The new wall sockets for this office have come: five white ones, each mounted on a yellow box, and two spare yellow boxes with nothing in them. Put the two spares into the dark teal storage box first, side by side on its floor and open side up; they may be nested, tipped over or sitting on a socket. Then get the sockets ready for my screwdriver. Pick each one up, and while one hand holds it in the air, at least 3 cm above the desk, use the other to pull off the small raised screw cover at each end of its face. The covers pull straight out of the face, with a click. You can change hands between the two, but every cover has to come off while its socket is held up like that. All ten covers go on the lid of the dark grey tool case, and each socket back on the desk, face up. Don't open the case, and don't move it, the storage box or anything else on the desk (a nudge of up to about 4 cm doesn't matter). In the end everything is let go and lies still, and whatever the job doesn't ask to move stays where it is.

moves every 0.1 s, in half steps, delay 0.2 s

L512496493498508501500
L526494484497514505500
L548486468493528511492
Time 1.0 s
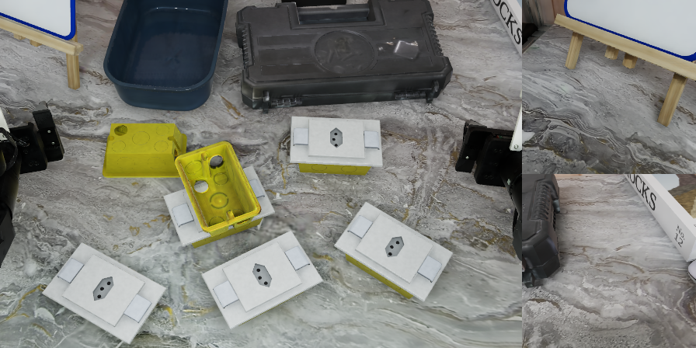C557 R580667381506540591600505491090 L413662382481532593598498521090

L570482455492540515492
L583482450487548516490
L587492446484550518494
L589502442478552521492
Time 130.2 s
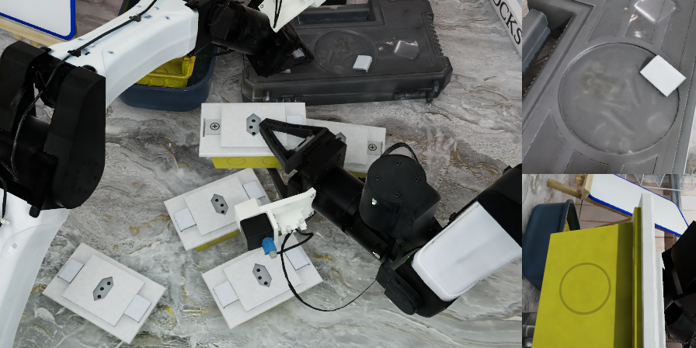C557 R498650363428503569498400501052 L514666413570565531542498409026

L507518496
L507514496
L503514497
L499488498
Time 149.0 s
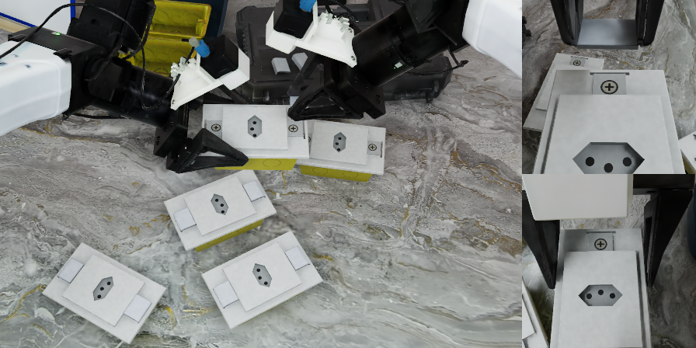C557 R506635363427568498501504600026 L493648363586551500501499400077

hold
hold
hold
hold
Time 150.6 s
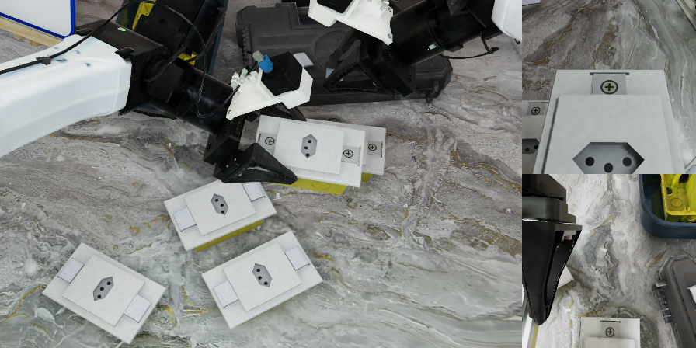C557 R518638379427567510513500599026 L511647356584552484481501402077

R537548555494510502490 L555506457496522501490
R537548557494510502490 L556504458496522501490
R545550567495512504490 L569504458496526501490
R537548555494510502490 L555504460496522501490
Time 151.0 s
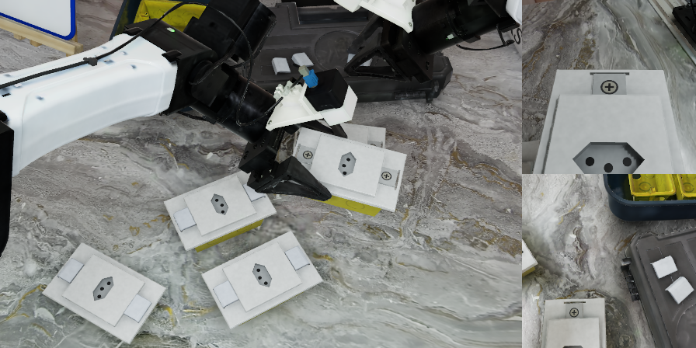C557 R525641388427566516520499598026 L522647350582552474469501405077

R540550555494512502490 L554506455494524502490
R539550556494512502490 L553506454494524502490
R546552568494514502490 L565506454494526502490
R539550553493512504490 L550508456494522502490
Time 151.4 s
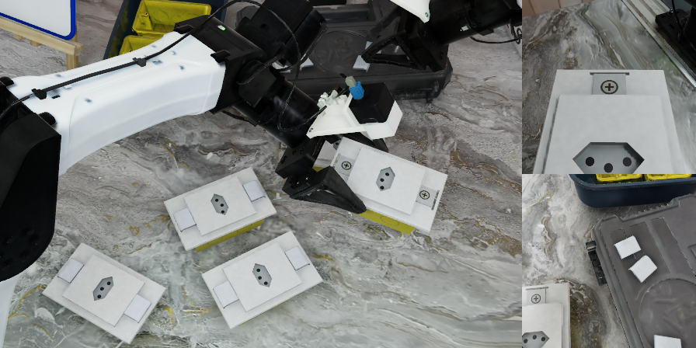C557 R532645397428566521527498596026 L532647346578552465458502409077

R541556552491512502490 L541516456493522504490
R539558553490514503490 L536522459491520505490
R542560564493514504490 L540524464493520504490
R543580555491514505490 L526548468493514504490
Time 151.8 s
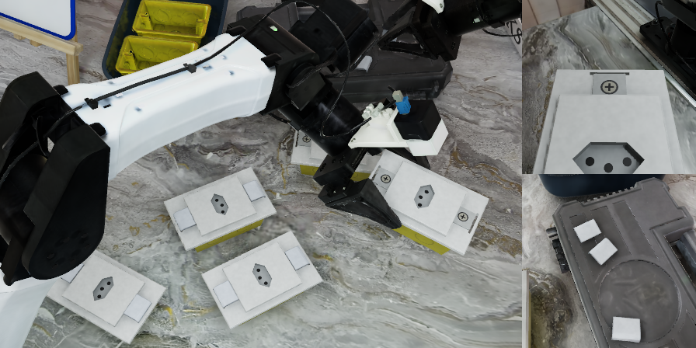C557 R539648406429565527532496595026 L542647341574552457448502415077

R537596545488512505490 L510568468491510505490
R520598525488508505490 L498582478493506504490
R506596513488504505490 L497594490494502502490
R500580503490504503490 L499594493
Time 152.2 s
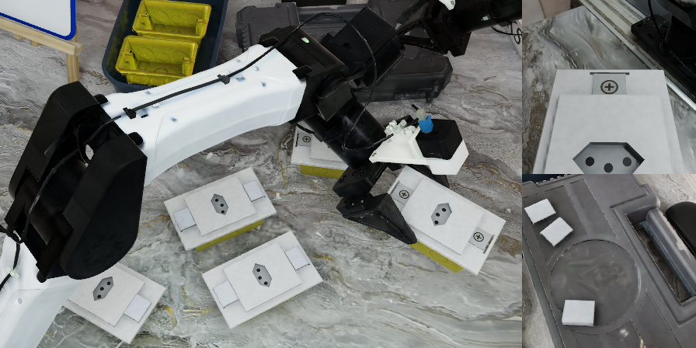C557 R545656414430565531538496593026 L545654338570552452443500418077

R499570498488504505490 L501584494
R499564496487504503490 L502564496
R499556496487502503490 L502552496
R499556493484502503490 L501544494
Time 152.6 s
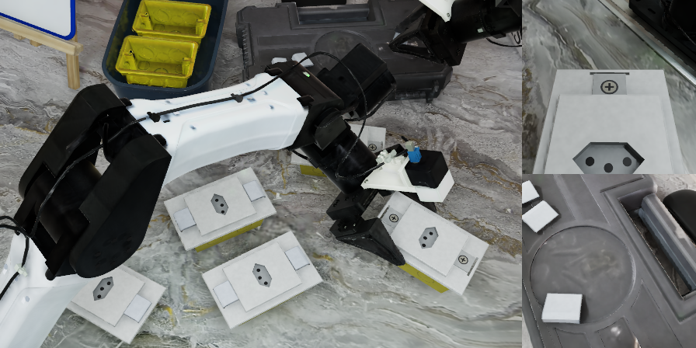C557 R545660415430564533538494592026 L545666337570553451443499418077

R500556490484502503490 L499544493
R500554490484502503490 L495544491494502502490
R500552490484502503490 L494540489494502502490
R500554490484502503490 L493538488494502502490
